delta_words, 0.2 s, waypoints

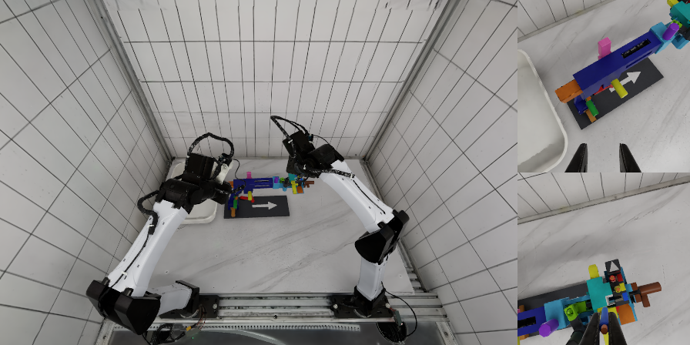R 155 595 534, 6 77 64, 97 9 -21, 6. L -112 592 432, 34 74 58, 87 -2 -48, 21. Camera 893, 0 76 65, 100 0 0

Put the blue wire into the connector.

R right 5 down 15 away 6 cw 2 tipright 2 close 6 L up 1 tipaway 0 close 1
